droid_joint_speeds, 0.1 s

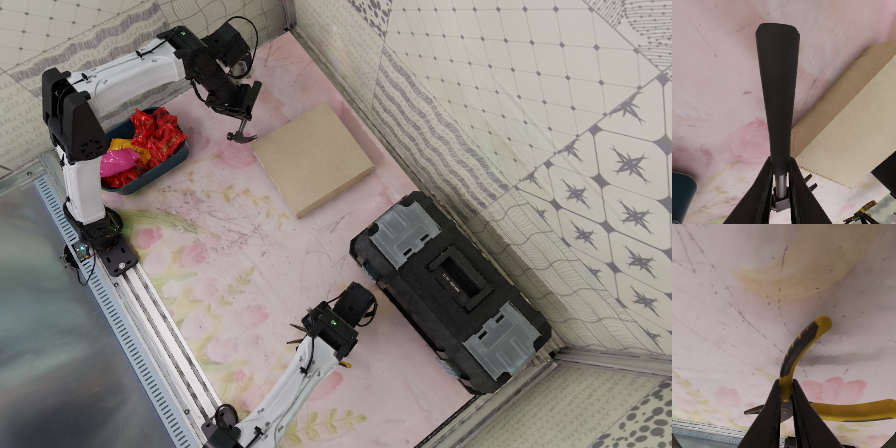R joints 15 105 75 -60 -6 12, 312 -200 57, -4 11 -99, 5 -99 -11, 13. L joints 7 123 109 -66 9 -31, 456 335 101, 18 -16 -97, 60 -77 24, 17. Camera 329 -209 938, 16 21 -96, 80 -60 1

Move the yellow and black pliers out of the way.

[-0.83, 0.06, 0.07, -0.20, 0.07, -1.43, 1.00, 0.38, 0.22, 0.35, -0.33, 0.09, 1.06, 0.98]
